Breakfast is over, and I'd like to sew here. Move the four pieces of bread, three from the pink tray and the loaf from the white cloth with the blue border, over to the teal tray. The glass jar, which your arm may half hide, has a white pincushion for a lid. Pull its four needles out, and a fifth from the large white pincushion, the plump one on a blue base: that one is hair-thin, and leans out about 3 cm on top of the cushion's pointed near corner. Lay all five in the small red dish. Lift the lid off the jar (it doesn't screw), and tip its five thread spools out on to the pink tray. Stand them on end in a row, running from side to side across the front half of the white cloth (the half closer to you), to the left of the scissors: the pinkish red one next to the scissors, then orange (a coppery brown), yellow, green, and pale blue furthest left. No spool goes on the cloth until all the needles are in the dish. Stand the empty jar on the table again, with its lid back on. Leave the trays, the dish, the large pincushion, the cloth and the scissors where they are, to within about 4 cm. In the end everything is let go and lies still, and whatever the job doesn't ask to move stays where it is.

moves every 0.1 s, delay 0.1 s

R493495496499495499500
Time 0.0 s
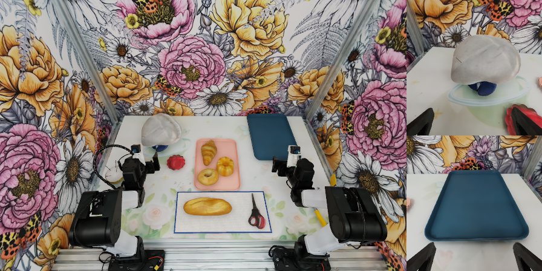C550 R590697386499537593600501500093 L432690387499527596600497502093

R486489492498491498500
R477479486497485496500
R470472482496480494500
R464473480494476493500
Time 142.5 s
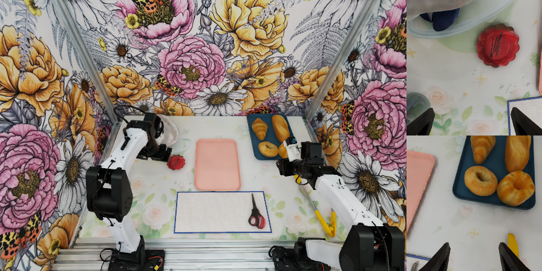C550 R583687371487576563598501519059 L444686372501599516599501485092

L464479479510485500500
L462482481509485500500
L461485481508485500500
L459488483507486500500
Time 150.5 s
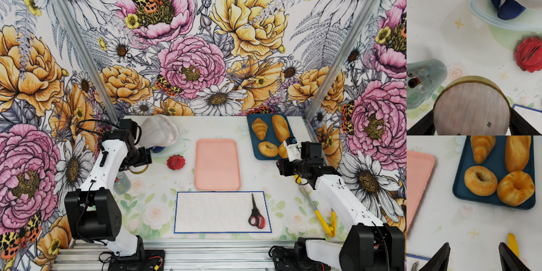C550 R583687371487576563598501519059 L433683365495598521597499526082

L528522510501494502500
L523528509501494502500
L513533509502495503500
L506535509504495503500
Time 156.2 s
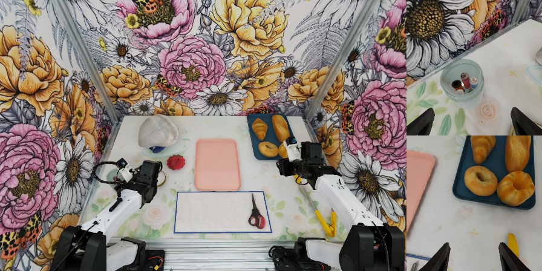C550 R583687371487576563598501519059 L415689356430550551562507578092

L488494495509494505500
L488495494508494505500
L490494495506495504500
L492493496505496503500
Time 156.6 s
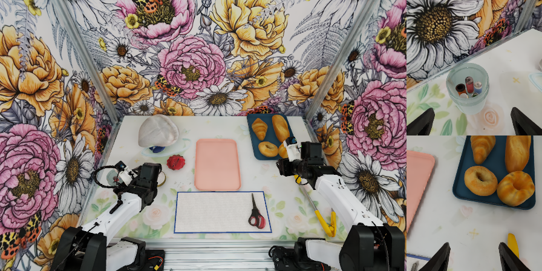C550 R583687371487576563598501519059 L413689355426544551559505581092

L493494497504497502500
L494496496503498502500
L495497496502498502500
L495498496
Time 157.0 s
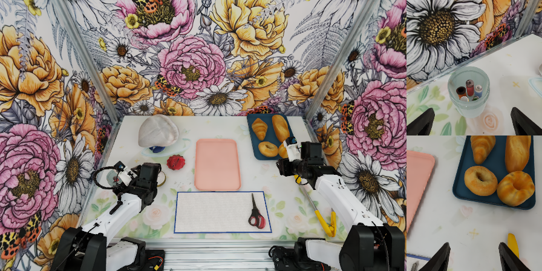C550 R583687371487576563598501519059 L412688355426542552558503581092

L496498497
L497499498
hold
hold
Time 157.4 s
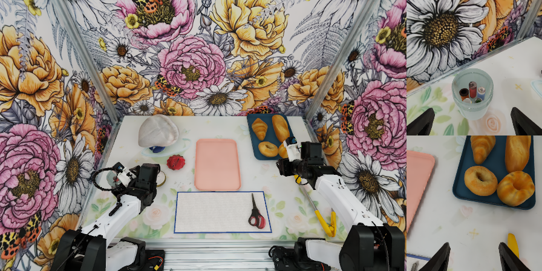C550 R583687371487576563598501519059 L411687354424541551557503582092

hold
hold
L495509503502500503500
L490517506504500506500
L486525510506500509500
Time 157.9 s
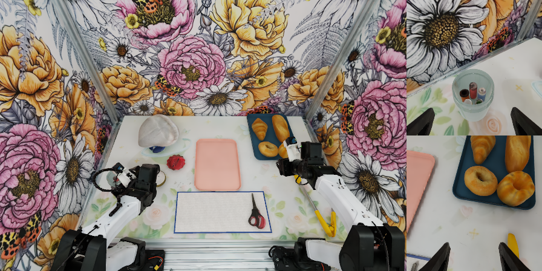C550 R583687371487576563598501519059 L409691354423539550556504583092

L486525516509501511500
L487516522512502509500
L488505524515502506500
L493490524516502503500
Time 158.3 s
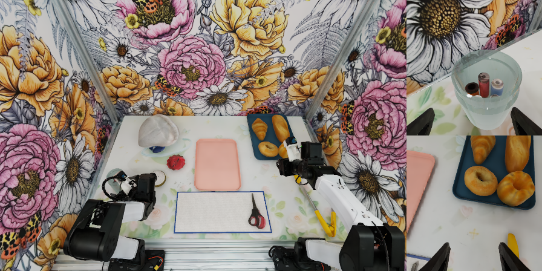C550 R583687371487576563598501519059 L403704355419532549555512583092

L494490522514503501500
L494495519510503500500
L494503516506504499500
L497503513504504499500
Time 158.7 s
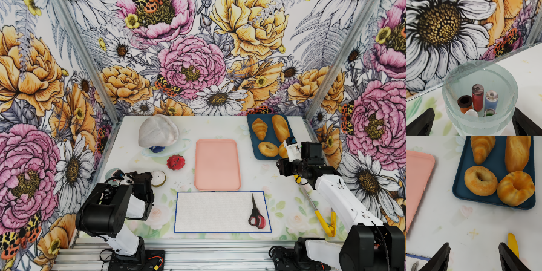C550 R583687371487576563598501519059 L400703359418525551554506584092

L498503511503504499500
L499504511502503499500
L499506511502503499500
L498507511501503499500
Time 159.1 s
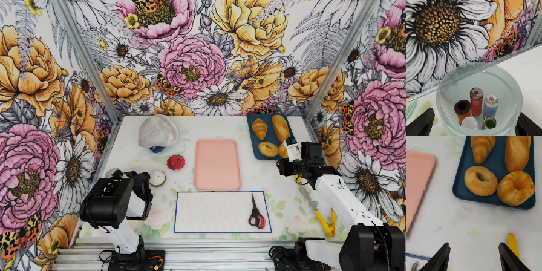C550 R583687371487576563598501519059 L399703360418524552554505584092

L497507512501503499500
L499505511501504499500
L501503510501504499500
L502502509501504499500
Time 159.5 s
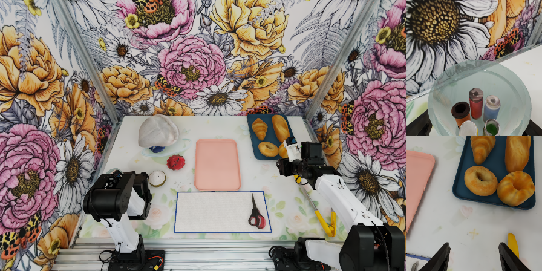C550 R583687371487576563598501519059 L397705361418524551554505584092

L503502509501504498500
L503502508501503498500
L504503508501503498500
L503502508501503499500
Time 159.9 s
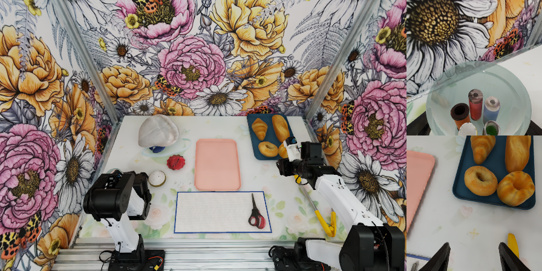C550 R583687371487576563598501519059 L397705361418524552555504584092

L503502506501502499493
L502500504501502499493
L501498502502501499486
L501498501501500500486
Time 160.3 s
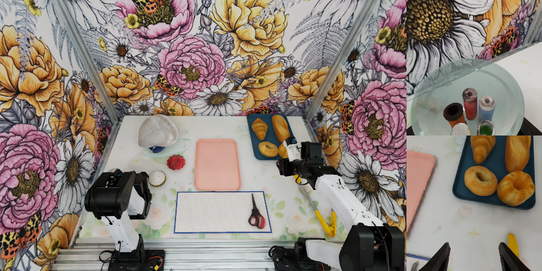C550 R583687371487576563598501519059 L398706363420525554557504582081

L500498500501500500486
L500498500501500500486
L500498500501500500493
L501498500501500500493
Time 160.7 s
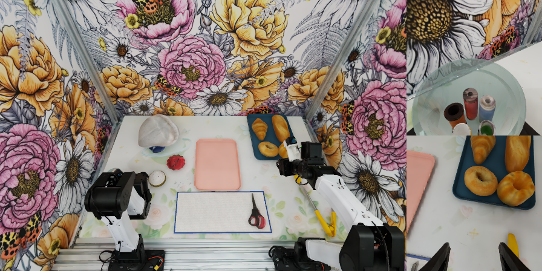C550 R583687371487576563598501519059 L398706363420525554557504582079

L500498500501500500493
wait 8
L500485500
L500472500
L501456501
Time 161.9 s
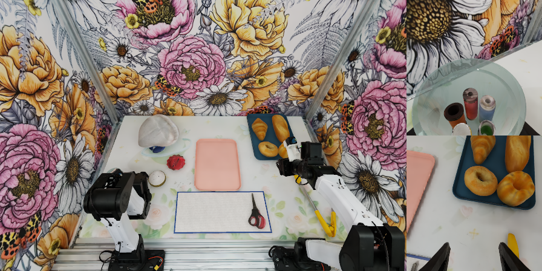C550 R583687371487576563598501519059 L398703362421526555558504581079

L502449502
L515454505497501497490
L528460507493504494490
L539477505490505492490
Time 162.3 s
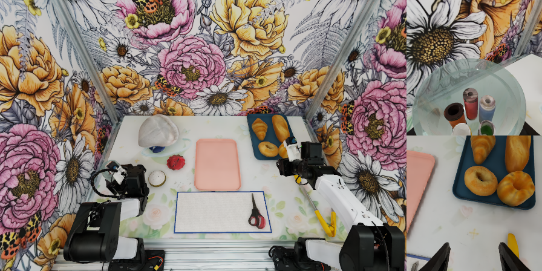C550 R583687371487576563598501519059 L403686365424526560562498579079

L541493502488504491490
L539506498487503491490
L524506495490499494490
L523501497493499494490
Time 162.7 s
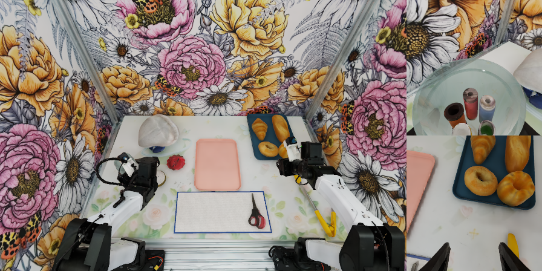C550 R583687371487576563598501519059 L419686366435541564570499572079

L528496502494500493490
L538493506495503491490
L530492506497502493490
L528493504497501493490
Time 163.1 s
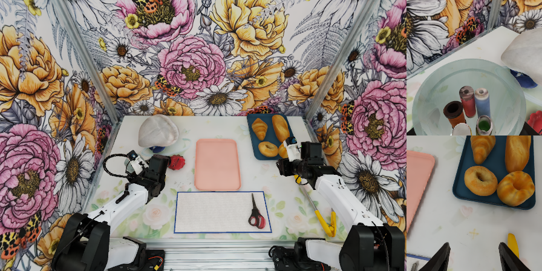C550 R583687371487576563598501519059 L431686367444551565574496567079

L529495503495501494490
L536494506494503493490
L530492506497502495490
L529493505497502494490
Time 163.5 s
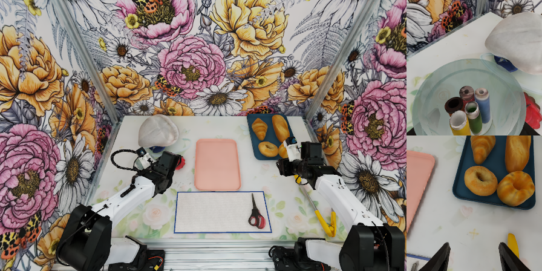C550 R583687371487576563598501519059 L442686369453560565578493563079

L530494504496502494490
L538493507495504493490
L530492507497503494490
L530494506496502494490
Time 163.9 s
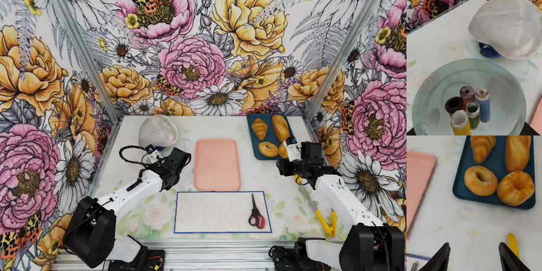C550 R583687371487576563598501519059 L454686370463567564581489558079

L531496505494501493490
L539497506493502492490
L531496505495502494490
L530498503494501493490
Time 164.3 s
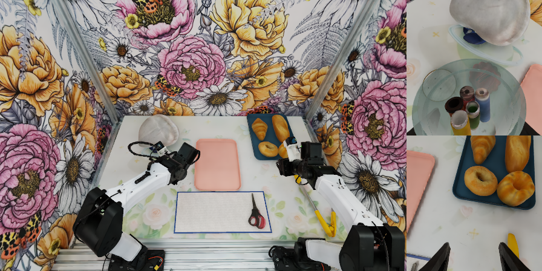C550 R583687371487576563598501519059 L466686371473575561582484555079

L531501502492500492490
L535502504492500491490
L541504503490500489490
L542506501489500487490
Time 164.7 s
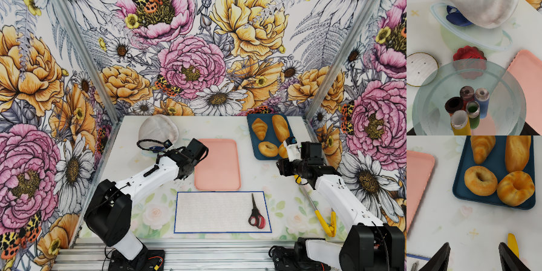C550 R583687371487576563598501519059 L477688371483582554581480556079

L536506501490499489490
L537507499489499489490
L539508499487499488490
L536507499488499489490
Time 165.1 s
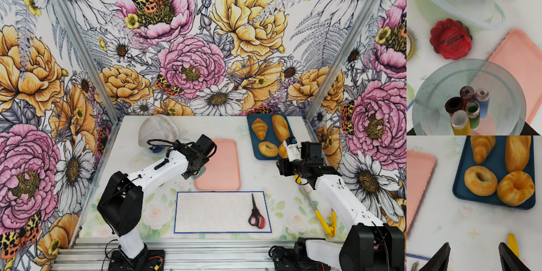C550 R583687371487576563598501519059 L489691372495589545578476558079

L538508499488499488490
L540509497487499488490
L536508497488499489490
L540508497488500488490
